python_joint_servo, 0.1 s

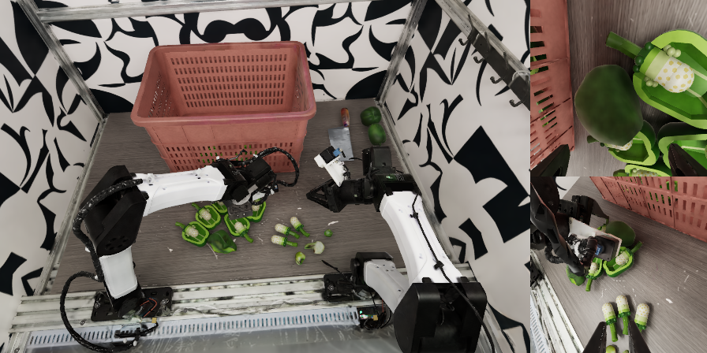R joints -3 51 39 -50 -50 -24, 202 -188 180, 35 73 -58, 64 -64 -42, 19. L joints -56 109 76 -44 -28 27, 273 23 81, 48 11 -87, -86 -13 -49, 83. Camera -186 -45 841, 57 -3 -82, -7 -100 -2
right.servo_j([-0.058, 0.894, 0.682, -0.877, -0.864, -0.415])
right.gripper.move(0.019)
left.servo_j([-0.970, 1.896, 1.324, -0.764, -0.493, 0.477])
left.gripper.move(0.083)

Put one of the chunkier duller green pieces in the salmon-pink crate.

right.gripper.move(0.018)
left.servo_j([-0.959, 1.908, 1.312, -0.711, -0.490, 0.490])
